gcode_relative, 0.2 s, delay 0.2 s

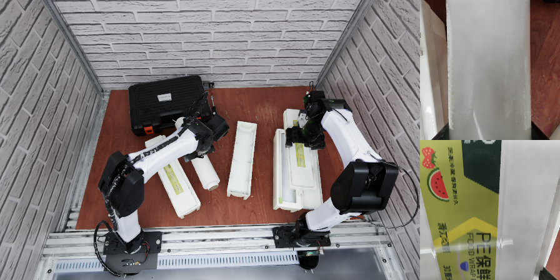R 303 -322 146, 6 -1 -100, -14 -99 0, 88. L 306 76 126, 35 15 -92, 38 -93 -1, 64. Camera -98 44 878, 51 -3 -86, -4 -100 1

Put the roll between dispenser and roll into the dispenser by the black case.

T1 G91 G1 X0.0 Y0.0 Z0.0 A0.0 B0.0 C0.0 S46.8
T2 G91 G1 X-0.2 Y0.0 Z0.3 A0.0 B0.0 C0.0 S23.0
